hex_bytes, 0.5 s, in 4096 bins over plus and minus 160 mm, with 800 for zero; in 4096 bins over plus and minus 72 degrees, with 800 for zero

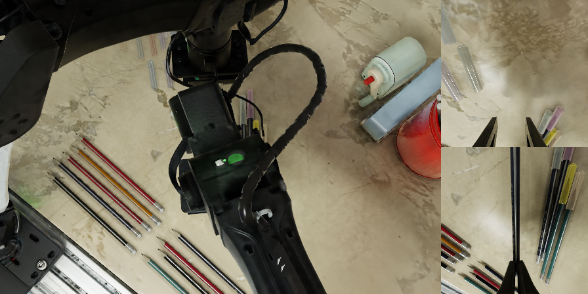R 0 685 108, -5 99 12, 100 4 8, 5. L -12 716 273, 0 100 -9, 100 1 8, 29. Camera 756, 0 97 23, 100 0 0

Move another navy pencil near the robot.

7F27ED8027FC7FC7FDFFF800800800800800800AB6
